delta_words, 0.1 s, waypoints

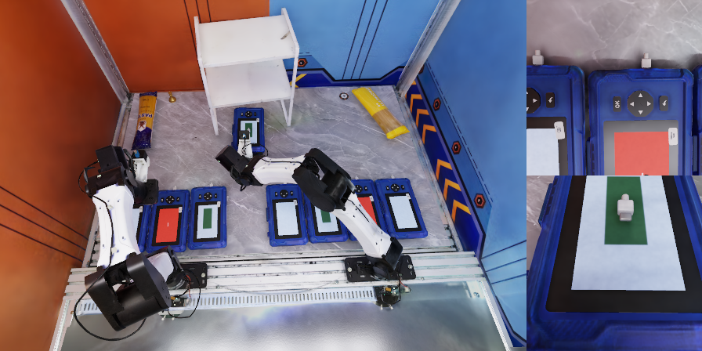R -61 898 597, 0 60 80, 100 -1 1, 77. L -334 775 379, -1 93 36, 100 0 4, 26. Camera 912, 0 87 50, 100 0 0

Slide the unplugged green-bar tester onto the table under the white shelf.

R left 5 away 65 tipaway 6 ccw 4 tipleft 1 open 2 L right 0 tipaway 0 open 1
